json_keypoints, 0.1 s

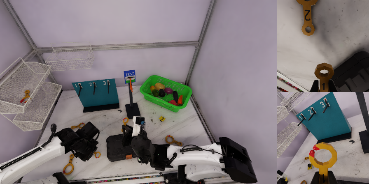R 209 -18 225, 86 48 -18, 33 -79 -52, 10. L 152 167 90, 13 -9 -99, 81 -57 16, 10. Camera -126 -65 822, 69 -5 -72, -8 -100 -1
{"right": {"points": [106.0, -75.2, 247.0, 204.3, -6.1, 233.2, 214.1, -29.7, 217.4]}, "left": {"points": [135.7, 178.5, 208.6, 163.8, 158.7, 92.7, 139.6, 175.8, 87.8]}}

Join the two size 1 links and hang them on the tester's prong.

{"right": {"points": [106.0, -75.2, 247.0, 205.9, -10.0, 230.4, 212.4, -25.8, 219.9]}, "left": {"points": [132.3, 188.6, 251.7, 168.7, 165.1, 139.4, 154.1, 177.7, 133.8]}}
